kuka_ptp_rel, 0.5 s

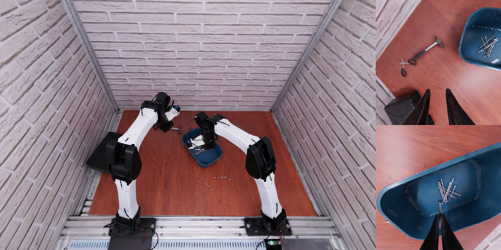R joints 35 127 112 -68 0 -70, 378 -40 90, 10 6 -99, 96 24 11, 2. L joints -16 114 109 -65 -1 28, 446 178 179, 34 -9 -94, -67 -73 -17, 28. Camera -115 71 882, 64 -1 -77, -1 -100 1

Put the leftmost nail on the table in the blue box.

R: PTP_REL {A1 0.05, A2 -0.07, A3 -0.21, A4 -0.02, A5 -0.25, A6 -0.03}
R: GRIP(0.1)
L: GRIP(28.4)
